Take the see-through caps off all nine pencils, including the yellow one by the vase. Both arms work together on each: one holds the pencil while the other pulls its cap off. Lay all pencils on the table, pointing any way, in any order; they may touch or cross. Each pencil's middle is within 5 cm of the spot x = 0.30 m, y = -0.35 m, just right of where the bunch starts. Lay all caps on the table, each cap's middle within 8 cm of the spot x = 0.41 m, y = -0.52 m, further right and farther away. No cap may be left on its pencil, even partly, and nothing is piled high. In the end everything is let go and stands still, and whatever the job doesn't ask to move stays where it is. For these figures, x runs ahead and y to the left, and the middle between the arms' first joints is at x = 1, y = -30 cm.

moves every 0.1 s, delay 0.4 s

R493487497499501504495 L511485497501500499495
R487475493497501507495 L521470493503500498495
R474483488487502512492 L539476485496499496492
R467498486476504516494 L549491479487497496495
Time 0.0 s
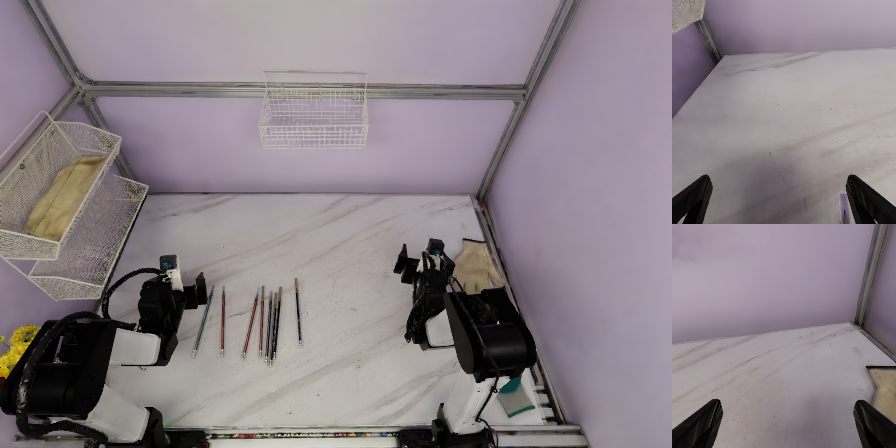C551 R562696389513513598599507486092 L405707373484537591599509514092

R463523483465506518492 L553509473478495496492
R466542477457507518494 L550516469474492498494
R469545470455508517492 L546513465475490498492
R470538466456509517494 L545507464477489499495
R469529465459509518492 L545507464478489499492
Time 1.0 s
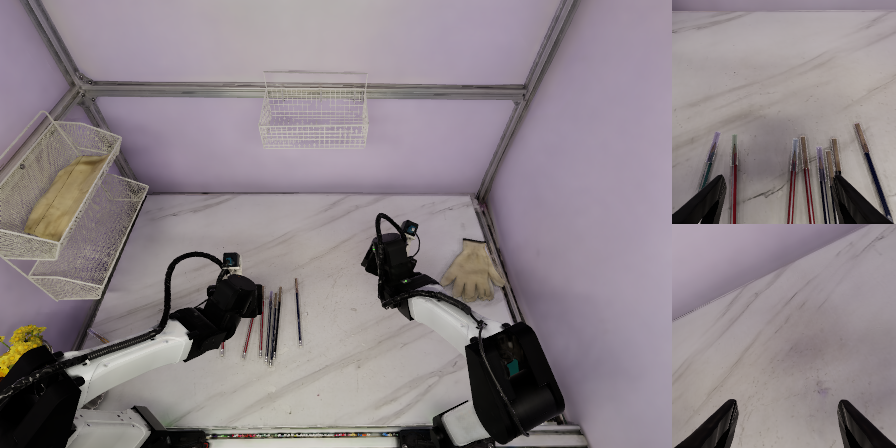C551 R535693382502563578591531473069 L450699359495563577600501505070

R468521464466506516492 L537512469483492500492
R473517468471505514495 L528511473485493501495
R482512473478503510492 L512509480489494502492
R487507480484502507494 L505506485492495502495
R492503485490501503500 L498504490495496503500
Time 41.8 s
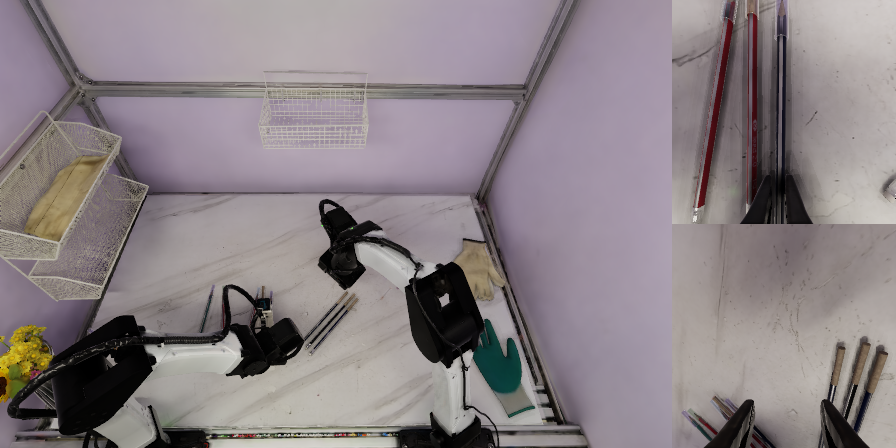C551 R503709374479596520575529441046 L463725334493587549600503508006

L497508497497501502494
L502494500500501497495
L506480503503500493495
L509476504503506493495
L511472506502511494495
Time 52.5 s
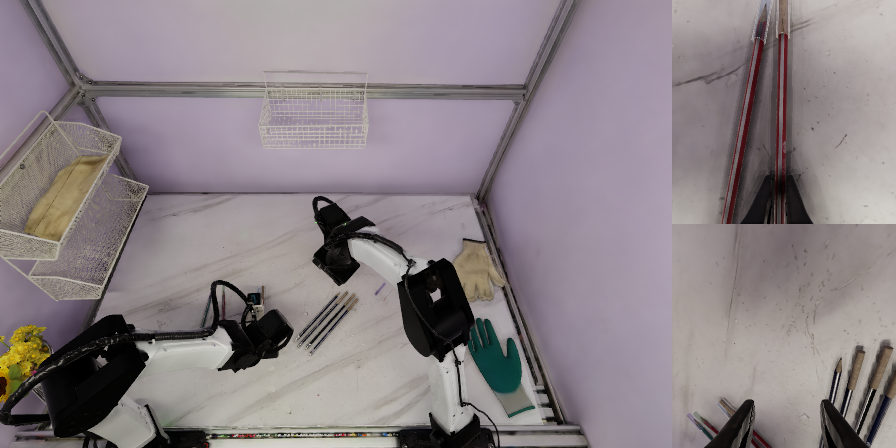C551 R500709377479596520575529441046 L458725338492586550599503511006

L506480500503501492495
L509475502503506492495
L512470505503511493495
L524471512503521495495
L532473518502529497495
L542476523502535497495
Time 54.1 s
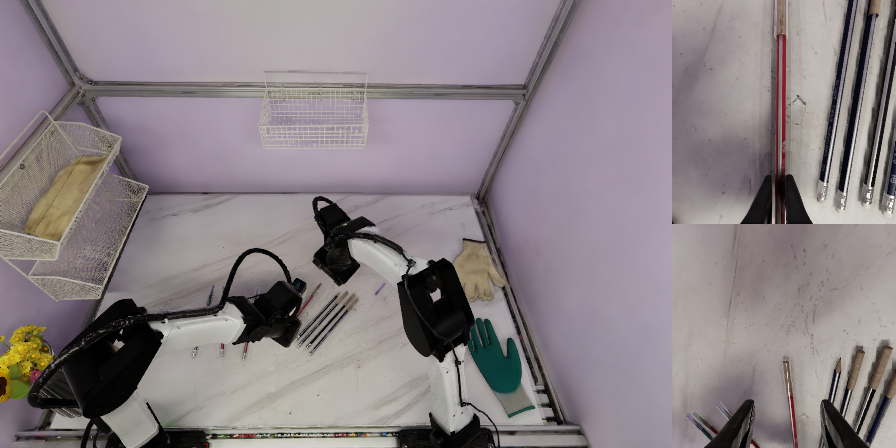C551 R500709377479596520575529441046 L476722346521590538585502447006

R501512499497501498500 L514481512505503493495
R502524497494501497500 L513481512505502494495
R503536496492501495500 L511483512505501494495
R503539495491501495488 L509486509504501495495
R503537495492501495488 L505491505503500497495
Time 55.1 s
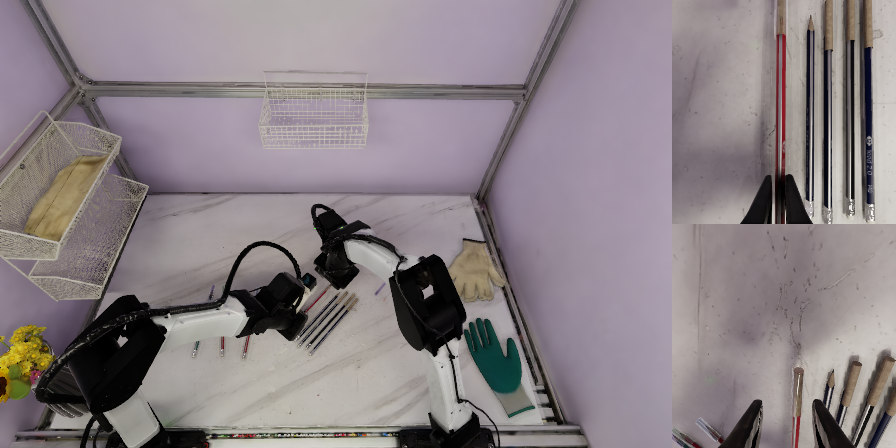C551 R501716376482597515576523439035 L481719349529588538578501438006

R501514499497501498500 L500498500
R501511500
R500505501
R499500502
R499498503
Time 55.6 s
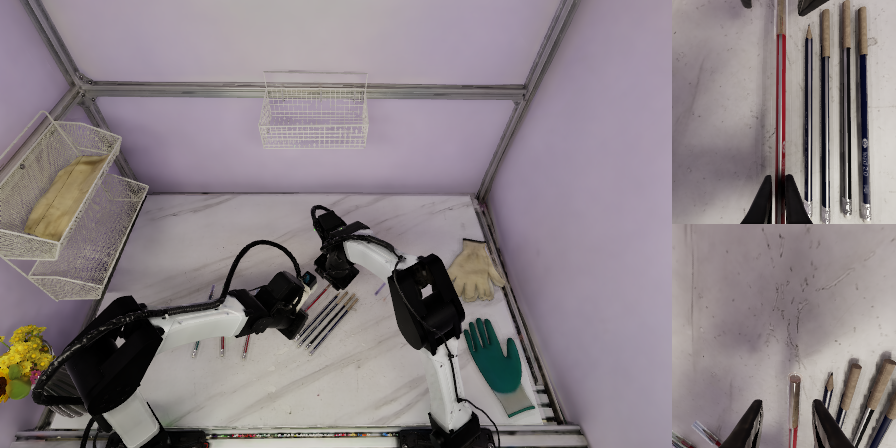C551 R501719375483598513576521439035 L482717350530587539578500438006

R499498503
R499498503
R499498502
hold
hold
hold
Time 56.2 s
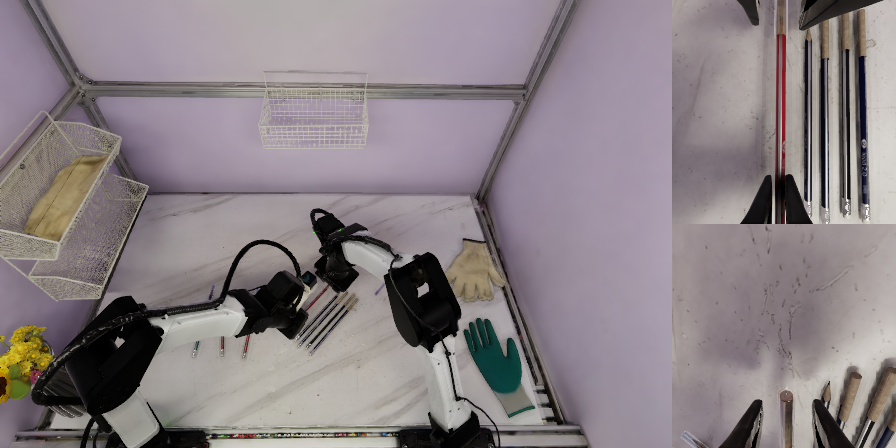C551 R501720375484598512576519438035 L482717350530587539578500438006

R500500500500500500479
R500500500500500500479
R500500500500500500476
R500500500500500500486
R501500501500499500491
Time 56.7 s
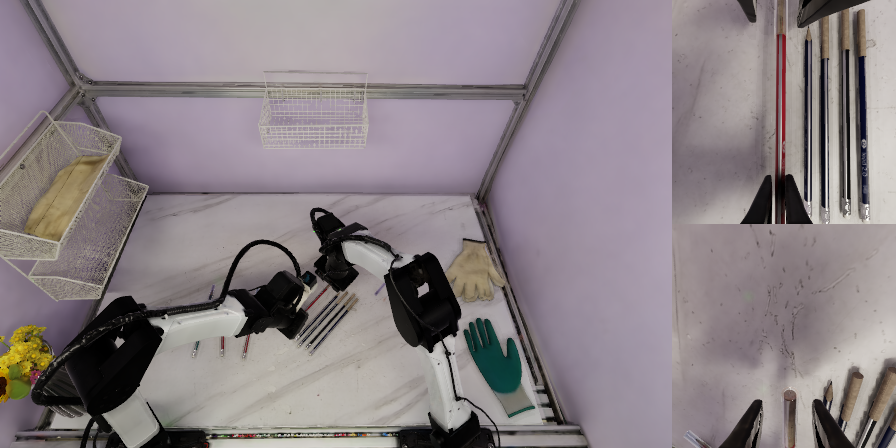C551 R501720376484598512576520438030 L482717350530587539578500438006

R503500503500499500491
R510500513500499500491
R516500521
R527500533
R536500541
R542498533499499499491 L503504496
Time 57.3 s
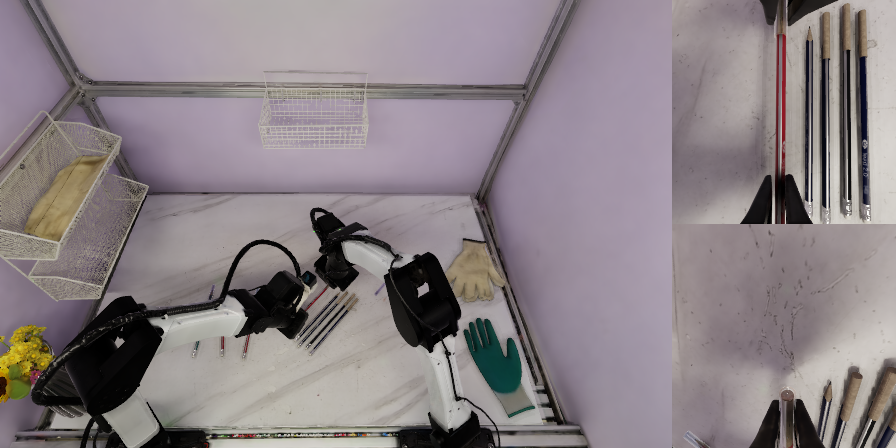C551 R501720376485598512576519438010 L481717350530587539578501438006

R545495520497498497491 L506506493
R551497500493496495491 L505513493499501500507
R558501490491496492491 L505519494
R563508484489495491491 L503521497
R569512482489496490491 L503521499
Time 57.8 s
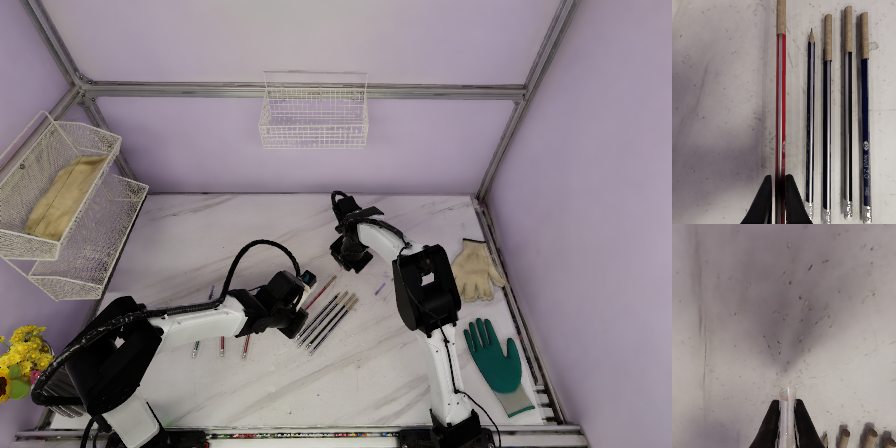C551 R513720390486598514574520436010 L481717350530587540579501438006

R556516481490496491491 L503519499
R542517481491495492491 L502516498
R522515485493495495491 L501513498499499501514
R510514487494495497491 L500512498499499501505
R505512488495496498514 L501503500500499500500
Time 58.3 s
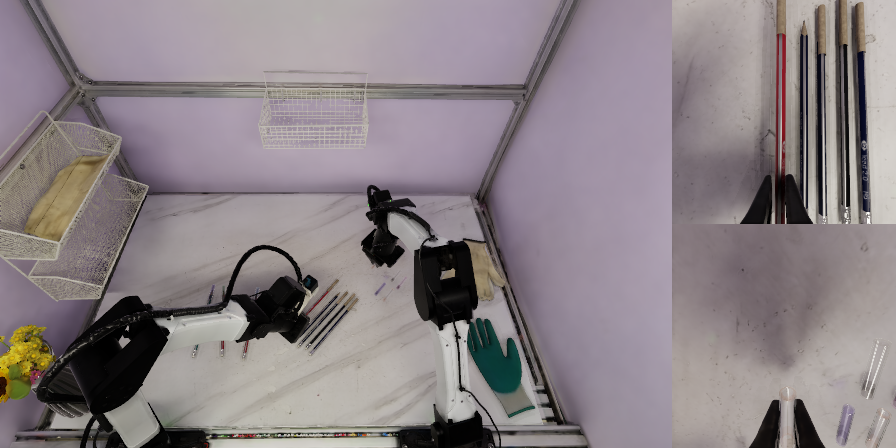C551 R537721391494600507575509434010 L483720349531586540578500438006

R504510488495497498508 L503495501502499498500
R502500492498497499514 L498477500504495496507
R501491495501498500506 L492460500506490493507
R495478494502498502512 L468464493505479493507
R489465493504498503508 L446479487502470496500
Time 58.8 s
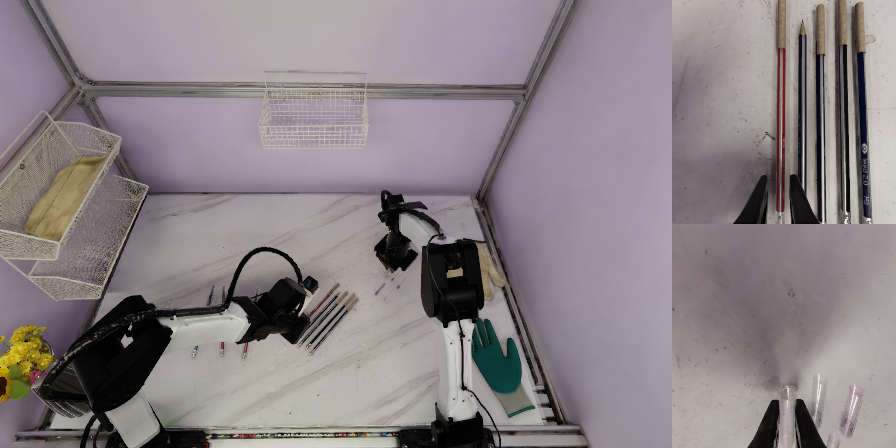C551 R544724389499600503576503435015 L483721349532586540578500438012

R466456489506498506511 L427510479496463501500
R444451485508498509507 L420528477493459505500
R426460481508498511511 L429531482493463506500
R420473478506499512507 L440525488495467505500
R422486478506501512500 L460515495499476503500
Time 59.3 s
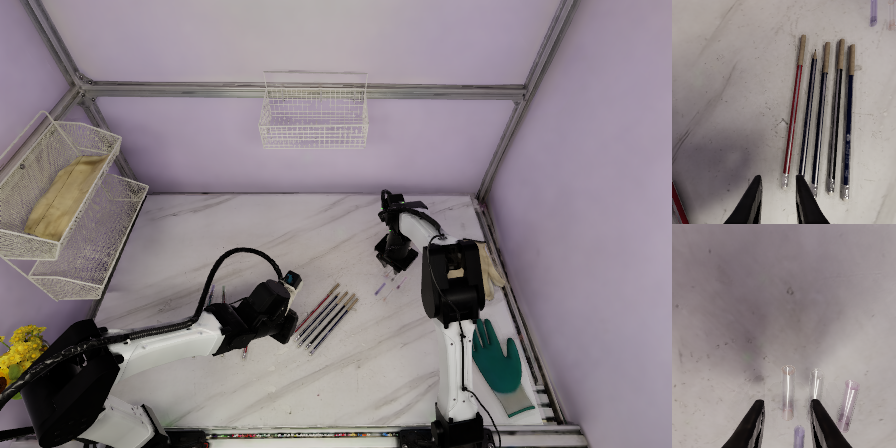C551 R544721389499600504577503436034 L475710345532580550588495452020

R424492481506503512500 L473509499501482502500
R437491486506504511500 L483504502501489502500
R448488492507504510500 L489500504502492502500
R467489497506504508500 L491499504502495502500
R480490498504504507500 L492499504502496502500
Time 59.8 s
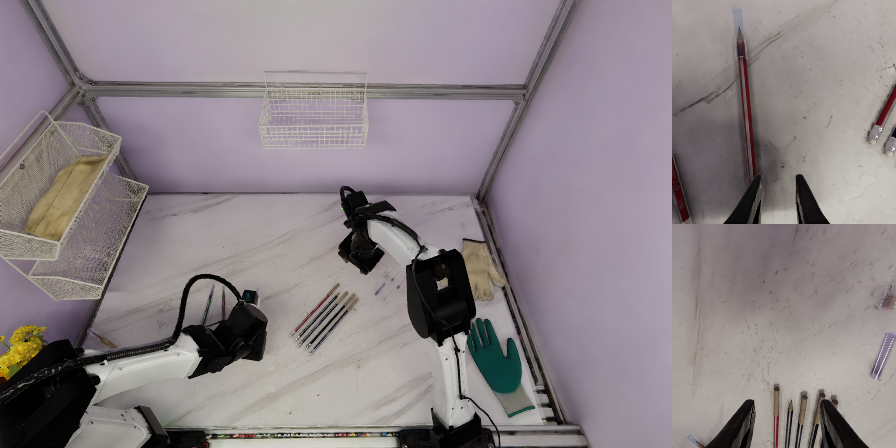C551 R515711383489599513579517441046 L455720337510586551599497487020

R491492499503503505500 L492499503502496502500
R496493498502502504500 L492499503501496502500
R498493497501501503500 L493500503501497502500
R498491497 L495500502
R499491497 L497500500
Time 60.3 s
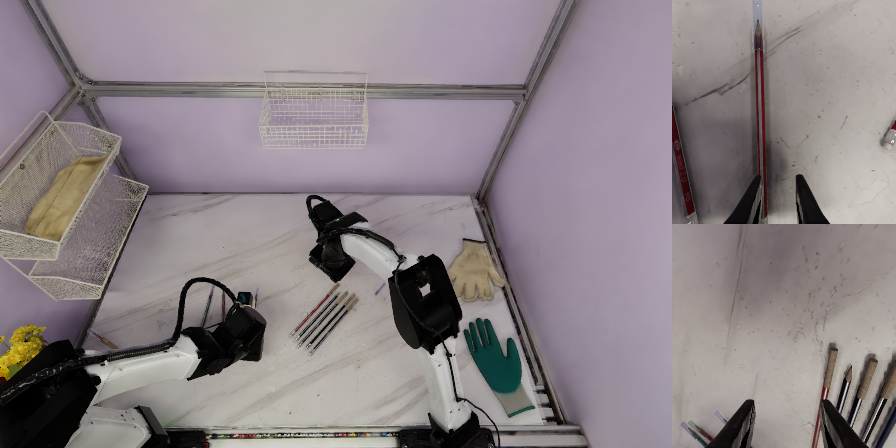C551 R498711380482597518576526441046 L453721337507586551600496492020

R499491497
R499491497
R499492498
R499495499
hold
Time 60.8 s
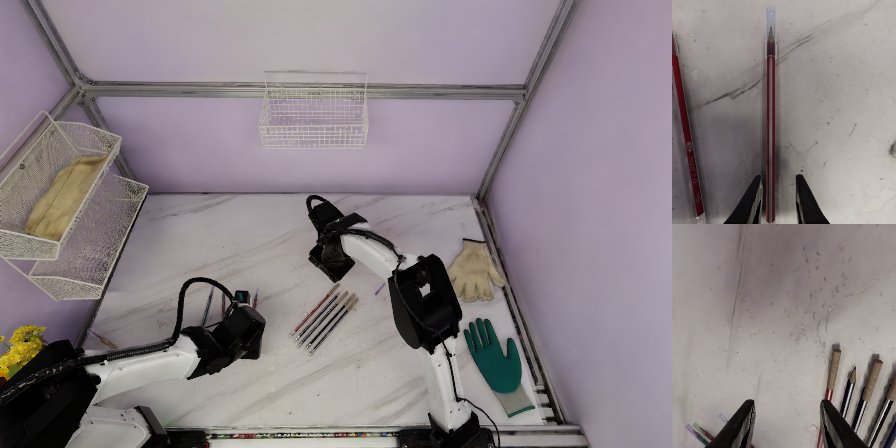C551 R498711380481596519575526439046 L451721338504585553600498495020

R500502499
R500502499
hold
hold
L498505499499500501500
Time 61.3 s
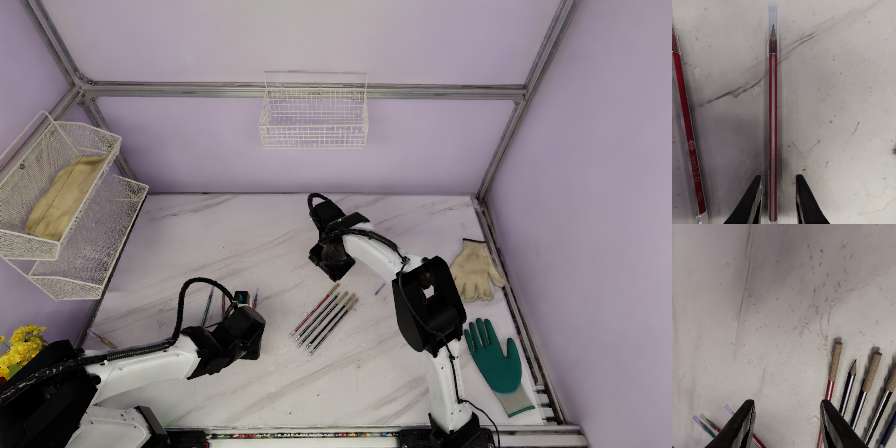C551 R497709379479596520575529440046 L451721338504585552600498495020

L495510497497500503500
L494513496496501504500
L493515495495501504500
L493517495495500505500
L494517494495501505500
L496514495495501504500
L497511496496501503500
L498509497497501503490
L497510497497501503490
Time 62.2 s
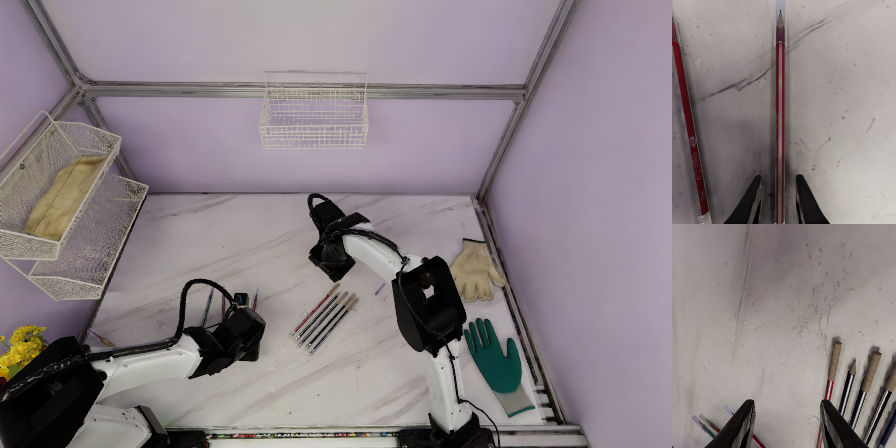C551 R498709379479596520575529440046 L449724337501587550600501496020

L497510497497501503489
L497509496497501503495
L496509495496501503500
L496510495496501503500
L496510495496501503500
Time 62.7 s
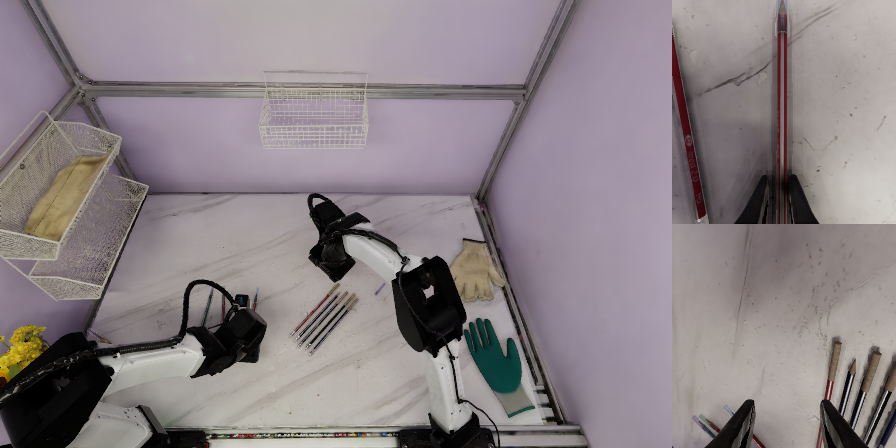C551 R498709379479596520575529440046 L449725337500587549600502496009

L496508496497501503494
L497507496497501503494
L501494500501501499495
L505480504505501495495
L511474507505507495495
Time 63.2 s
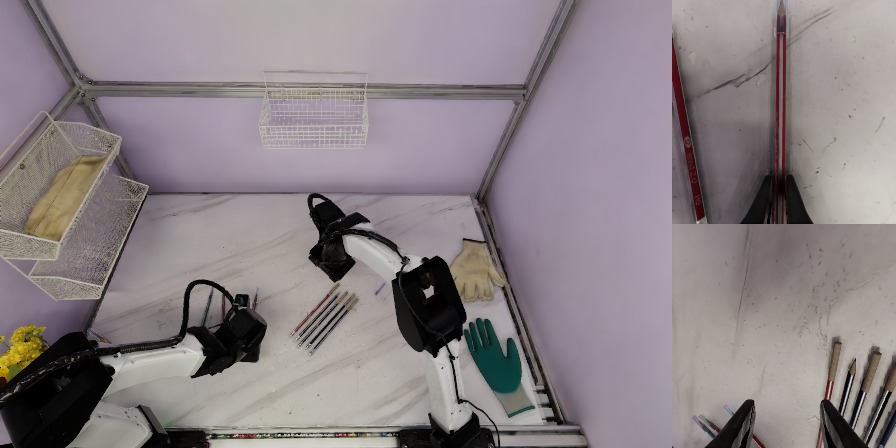C551 R498709379479596520575529440046 L449725337500587549600502496006

L517470510504513496495
L535478518501523499495
L551483525499532500495
L563490530499538501495
L566496530499541501495
L559498525500537500495
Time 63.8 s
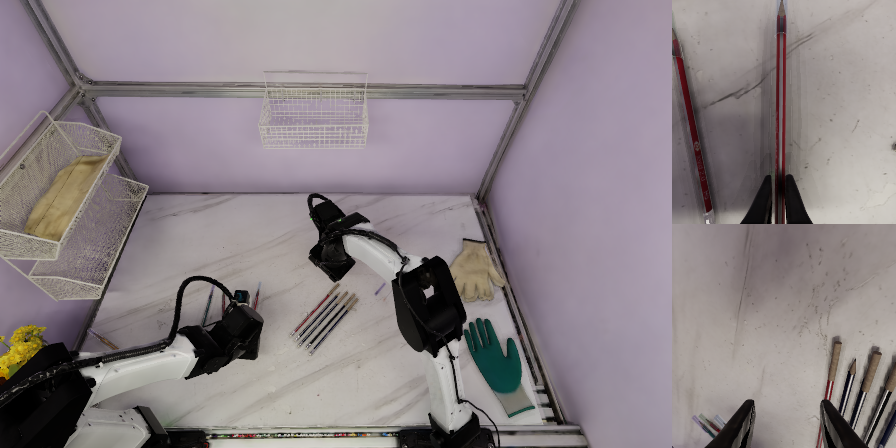C551 R497709379479596520575529440046 L451719338505585552600499491006

L550497521501532498495
L536496515501523497495
L527496511501517497495
L519495508501511497495
L514495506501508497495
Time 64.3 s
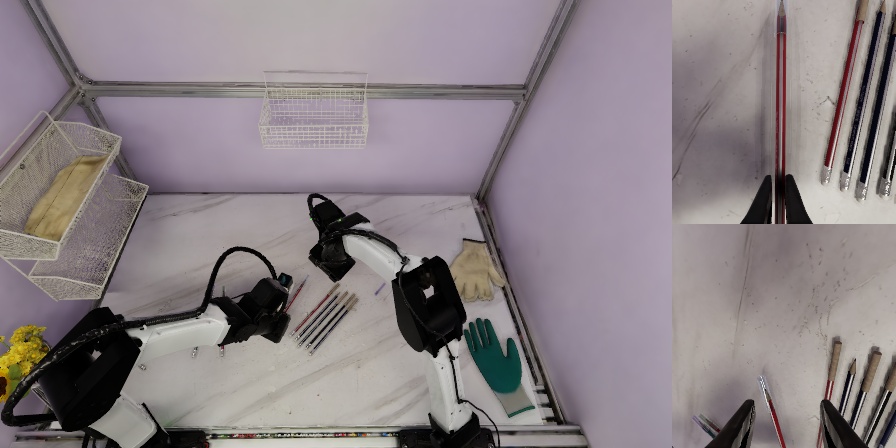C551 R497709379479596520575529440046 L470718348521588543588502453006

R501507499499500499500 L511495505501505497495
R501513499497500498500 L510496505501504497495
R502524497495500496500 L509496505501503497495
R503535496493500495500 L509496505501503497495
R503534496493500495489 L508496505501502497495
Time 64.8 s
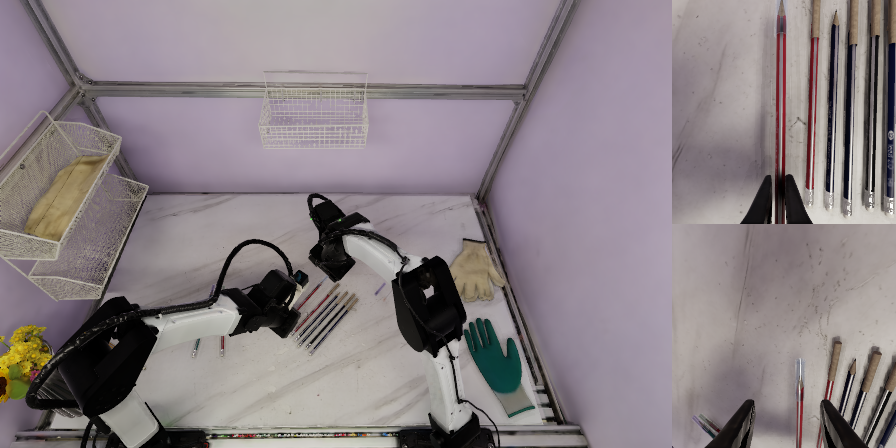C551 R497709379479596520575529440046 L476718351527588539580502440006

R503527497494500496489 L506497504501501498495
R502515498497500498493 L504498503
R501508499 L502499502
R501505500
R501505499
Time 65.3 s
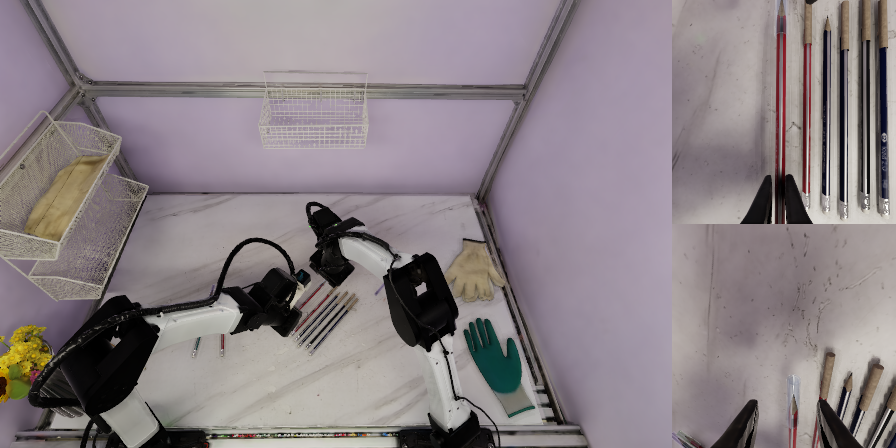C551 R498717378483598514576522438038 L478718351529588538579501438006

R502505499
R502505499
R502505499
R502504499
R501504499
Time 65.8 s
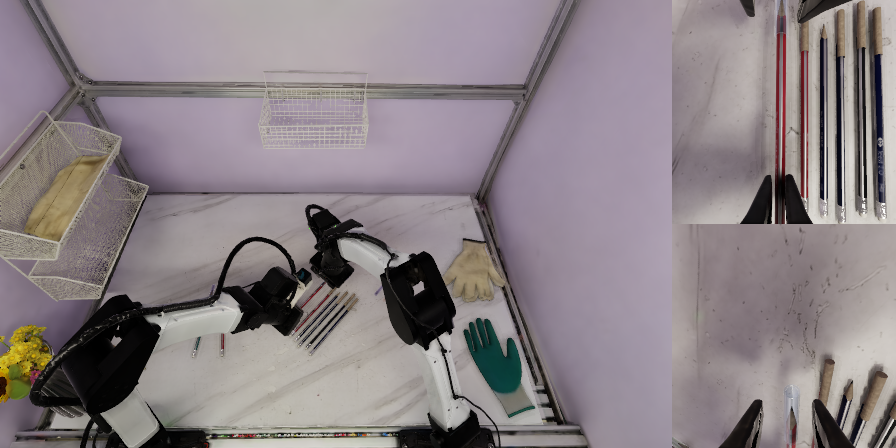C551 R498719378483598513576521438035 L478717352530587539578500438006

R501502499
hold
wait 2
R501500501500500500479
R500499501500500500479
R500499501500500500476
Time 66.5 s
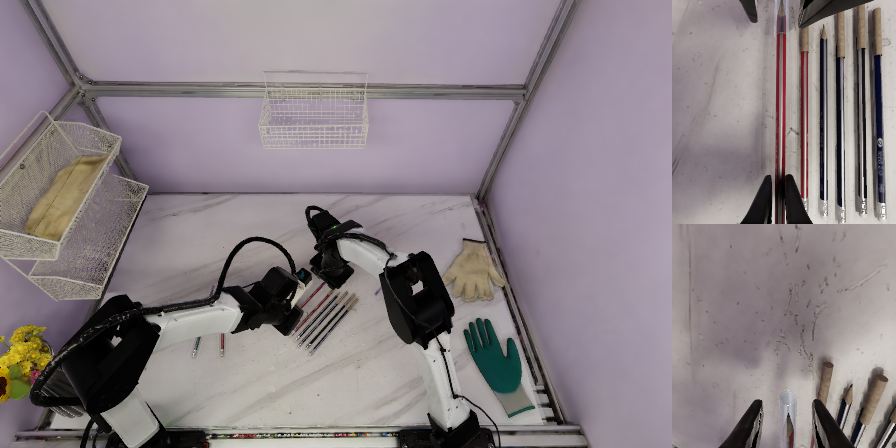C551 R498720377484598512576520438035 L479717352530587539578500438006

R500500501500500500486
R501499503500500500491
R503499505500500500491
R510499514500500500491
R516498523
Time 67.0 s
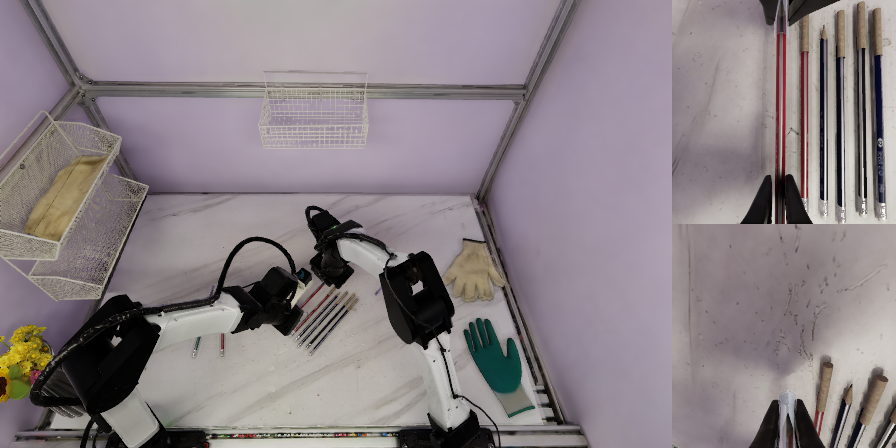C551 R498720377484598512576520438010 L479717352530587539578500438006

R527498536
R536498543
R545484529501499499491 L508499493
R549471510502498497491 L516499487
R555484477495496492491 L525499480501500499507
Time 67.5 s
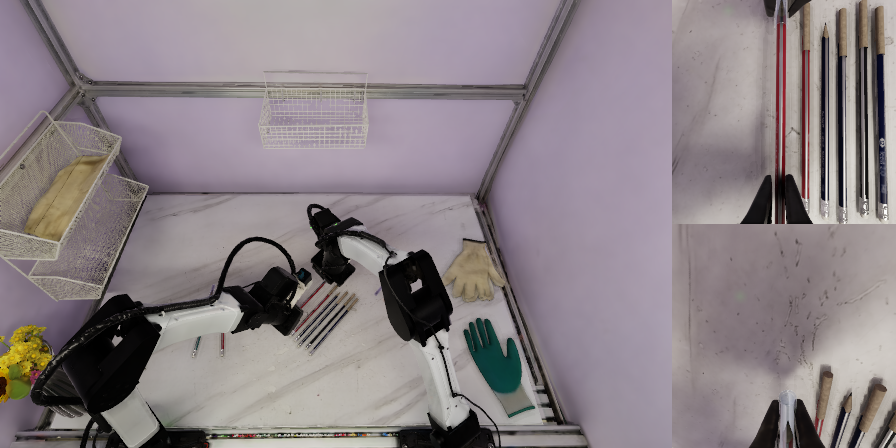C551 R501721382485598511576519438010 L478718352530587539579500438006

R561497458491496489491 L531501474
R552506458490496489491 L531504474
R541512467492497491491 L529507476500497501500
R525507485497497494491 L522510482500496501500
R513501494501497497491 L515511487500496501500
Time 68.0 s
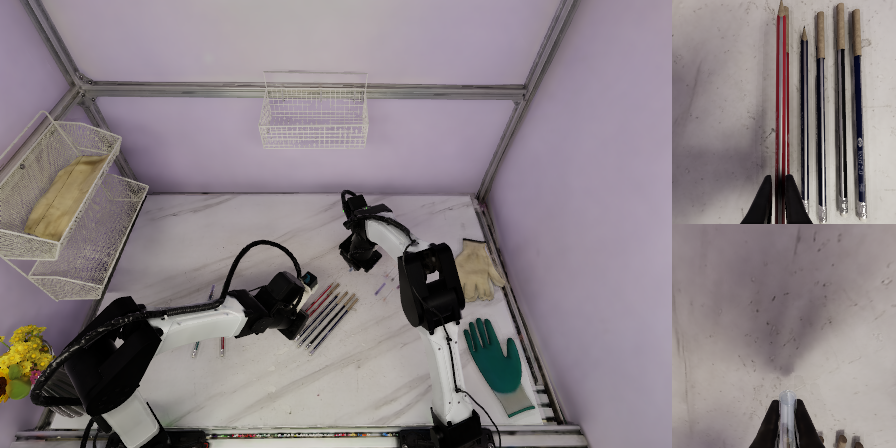C551 R520721387490599508575513435010 L484717348532587538577500436006

R500500500500500500491 L500500500500500500500
R500500500 L500500500
L501498499
L502498498
L501498498
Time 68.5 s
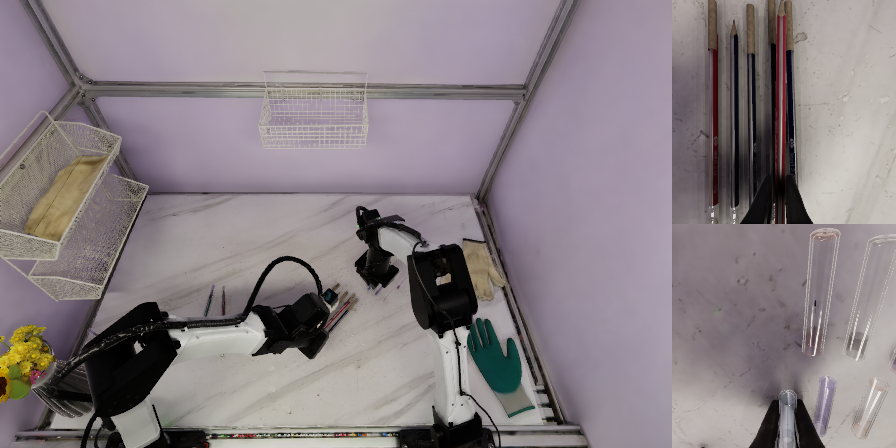C551 R531726377497600498577501436010 L494719339532587537576499435006

R500499500499500500514 L503500497501499500500
R500499500500500500508 L504502496501498500500
R499491502502500501514 L503503497501497500500
R499483504504500501506 L502505497501497501500
R494469504506500503513 L501505498501498501514
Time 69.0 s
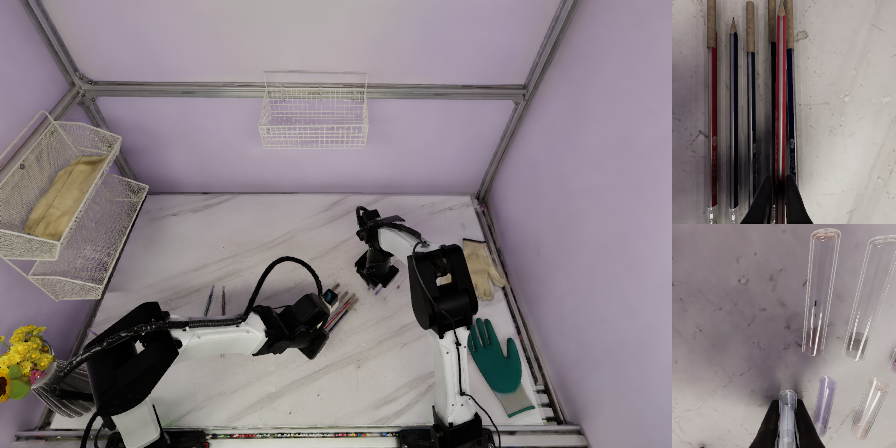C551 R531726377497600498577501436011 L494720340532587537576499435006

R490456504508500505509 L500504499501498501505
R469446506511500508513 L501494500503498499500
R448440507514499511509 L503485501504499497500
R428451505515499513509 L495472502505495494506
R420465501513499513505 L487459503506491491506
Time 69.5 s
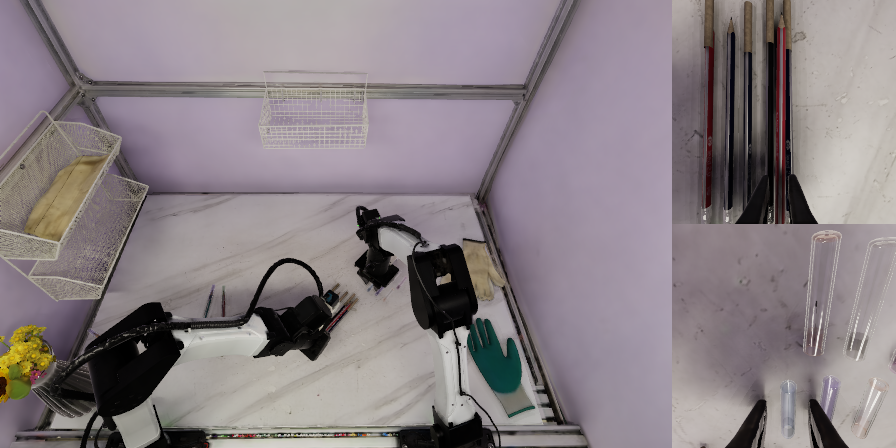C551 R531725378497600499577501436031 L495720339532587538577499437013

R433477502511501512500 L462465502505482492507
R446482507511502511500 L439484500502474496500
R464487509509503509500 L420507500498468501500
R476490510507503508500 L414517501497465503500
R485491509505502506500 L415516500497464502500
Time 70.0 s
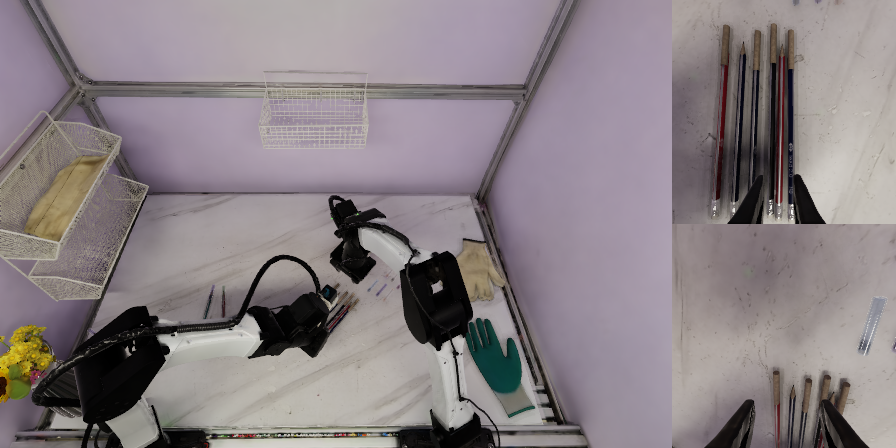C551 R510713378488599510578516440046 L495712340537583543580496440017

R489491507504501505500 L416514499498464502500
R490492505503500504500 L416516498498464502500
R491493505503500504500 L415521496496465504500
R491493505503499504500 L427523494496470505500
R491493504503499503500 L440521492496476505500
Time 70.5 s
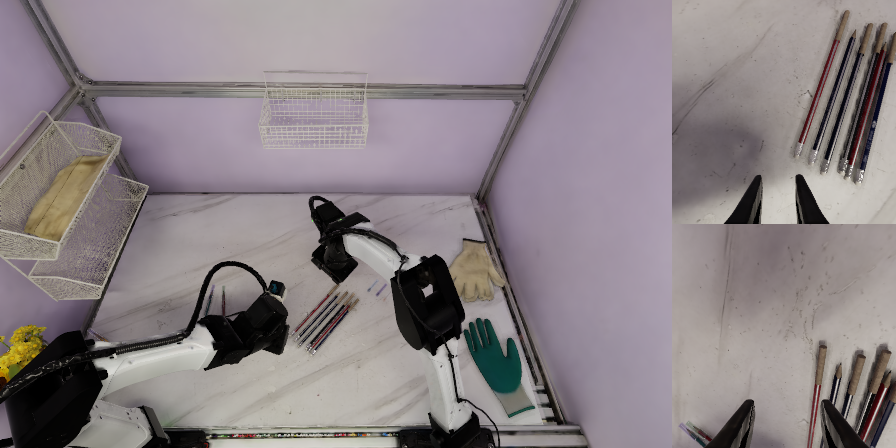C551 R500711378483597517576524439046 L468712340520582553596494473019

R492493503502499503500 L461516492498484503500
R494494502 L472511493499489503500
R497497501 L483506494500493502500
L488504496501495502500
L490503496501496502500
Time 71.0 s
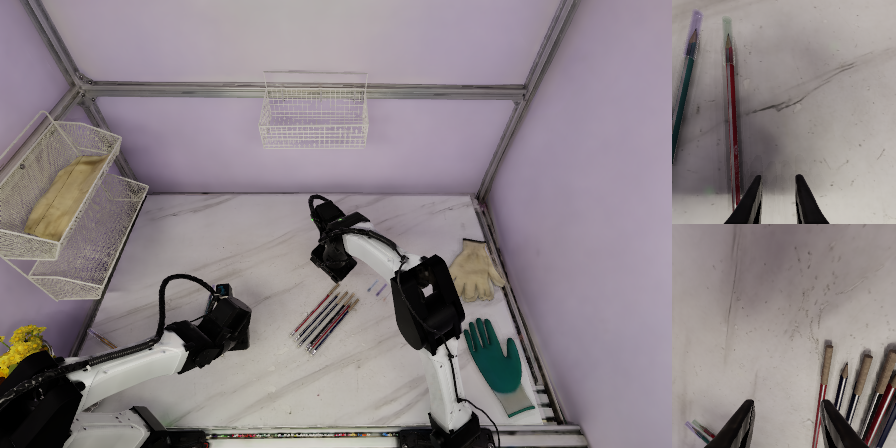C551 R499710379481597518575526439046 L442718341498585553599495512019

L490503495500497502500
L490503495500497503500
L490503495500497503500
L492503495500498502500
L494502496
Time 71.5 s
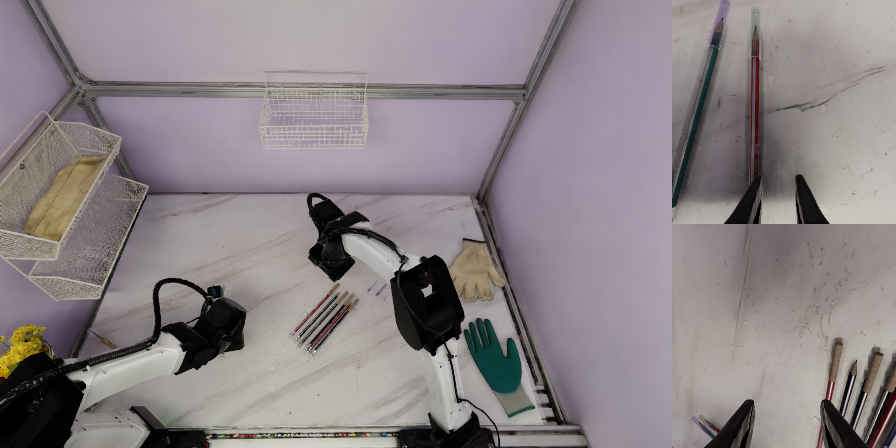C551 R497709379479596519575528440046 L439720340495585552598495517019

L496501498
L498501499
hold
hold
hold
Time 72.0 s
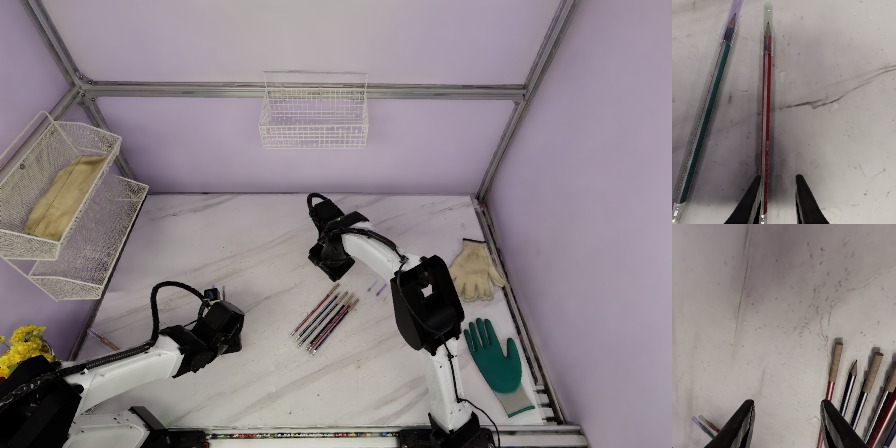C551 R497709379479596519575528440046 L437720339493585553598496519019

L495507496497500503500
L490512494494500504500
L490515493493500505500
L492516493493501505500
L496515493493502505500
L497514494494502504500
L497511495495502504500
L498509496496502503500
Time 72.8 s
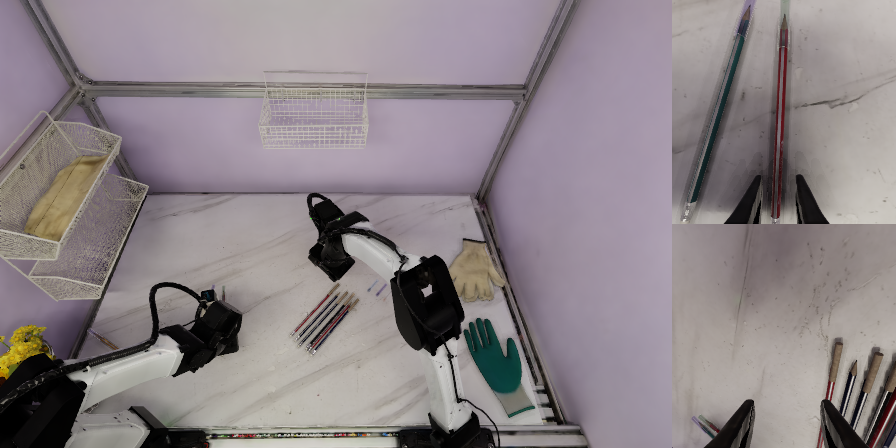C551 R497709379479596519575528440046 L434723338489586550598500522019

L498509495496502503490
L498510494495502503490
L498510493495502503490
L497510492494502503495
L497510492494502504500
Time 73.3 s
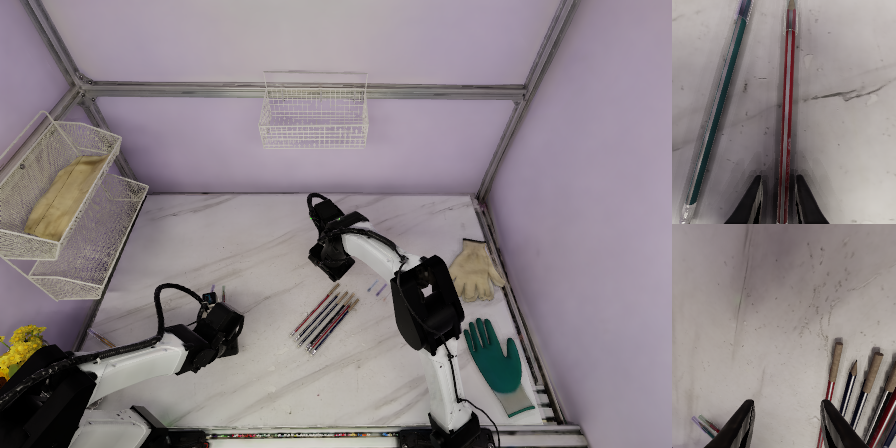C551 R497709379479596519575528440046 L433725338487587547598503522018

L497510492494502504500
L497510492494502504500
L497509491495502503500
L498508491495502502490
L498507491495503501494
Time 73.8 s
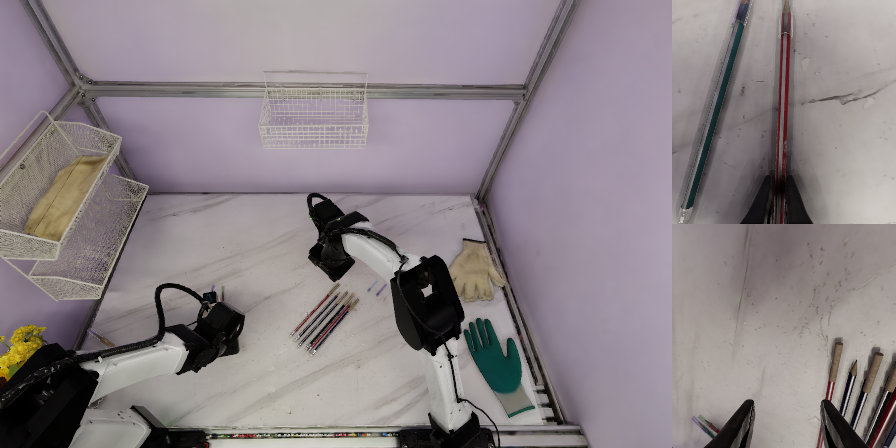C551 R497709379479596519575528440046 L434725338487587548597502522006

L502494496501503498495
L506480502506502494495
L514474504506508494495
L524470510505513494495
L545473518504524496495
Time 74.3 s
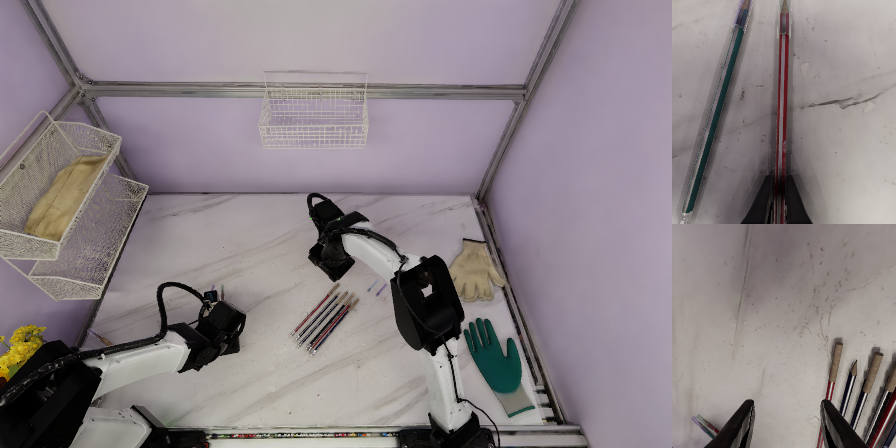C551 R497709379479596519575528440046 L434725339486587548598504522006

L564474525503533496495
L578479529503539496495
L581484529503542496495
L583486529504543495495
L585486530504543494495
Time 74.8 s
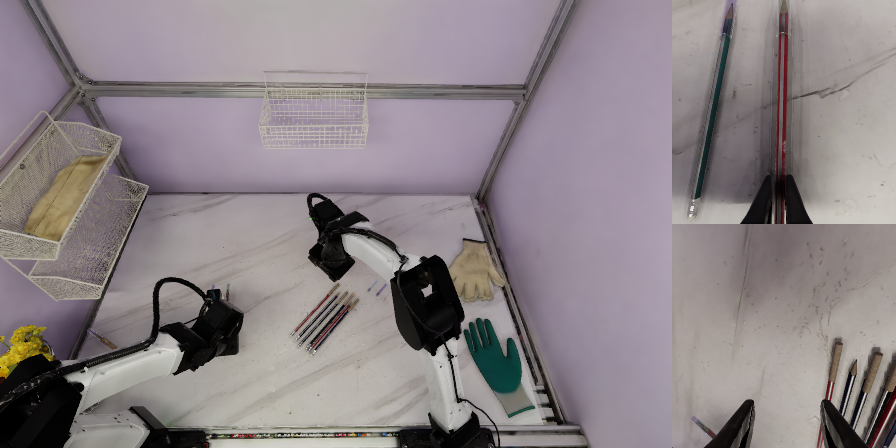C551 R497709379479596519575528440046 L438721338493587548600503509006

L576484527505538493495
L566483524505532492495
L549483516505524492495
L538484513505517493495
L529483510505511493495
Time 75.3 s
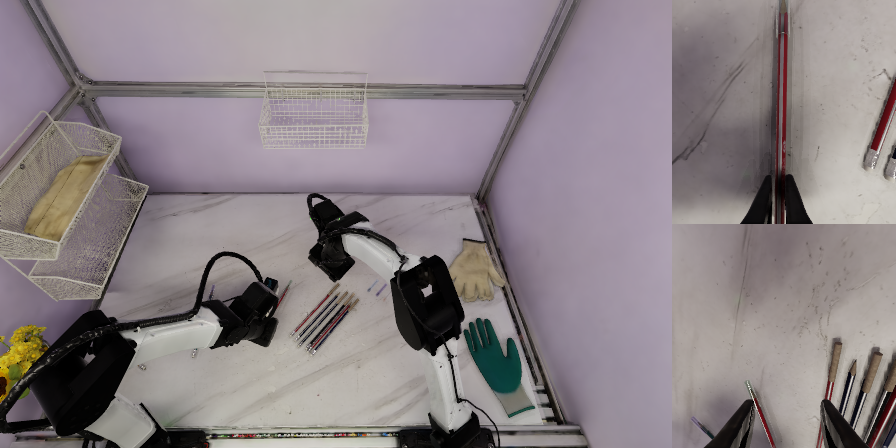C551 R497709379479596518575528440046 L462722346513591540592504461006

L524483510505507493495
R501505499500500499500 L520483509505505493495
R502511498499500498500 L519483509505504493495
R503523497497500497500 L519483510505503493495
R502531498495500496500 L518483510505503493495
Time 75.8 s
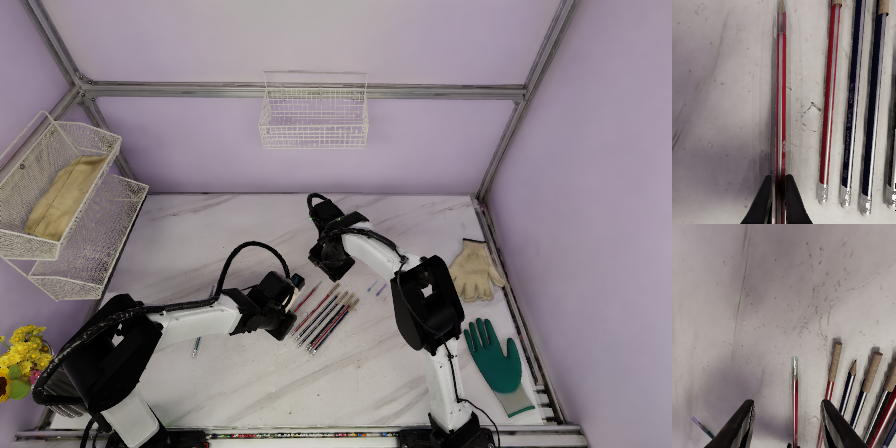C551 R497709379479596519575528440046 L473722350523591536581503441006

R501532499495500496488 L517485509505502493495
R501534499494500496488 L512489507504501495495
R501529500496500496493 L507493504503501497495
R500522501497500497500 L503495503
R500517502 L501496502
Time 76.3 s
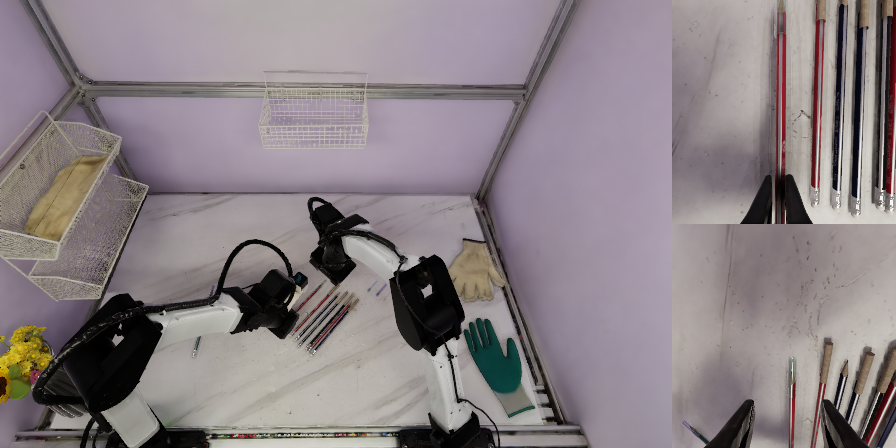C551 R498712378481597516575525439044 L475720351526589536579501439006

R499516502 L500497501
R499516501 L500497501
R500516501 L499498500
R499513502 L499498500
R498507502 L499498500
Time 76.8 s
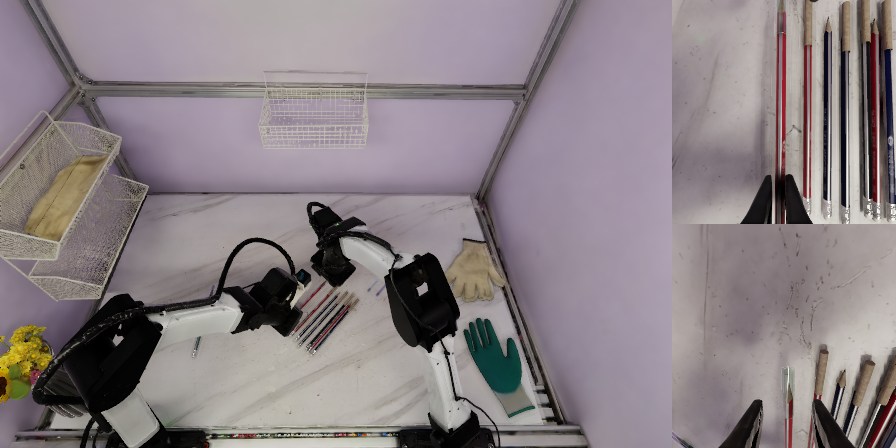C551 R499716377483598513576522438035 L478719352530588538578500438006

R498500503 L499498500
R497496503 L499498500
R498496502
R499498501
hold
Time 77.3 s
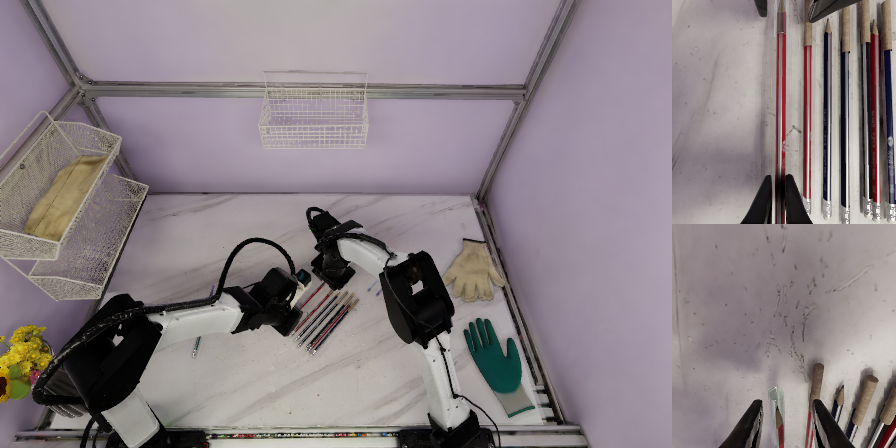C551 R499721377485598510576518438035 L478718352530588538578500438006

hold
hold
R500499499500499500479
R500499500500499500479
R500499500500500500476
R500499500500500500486
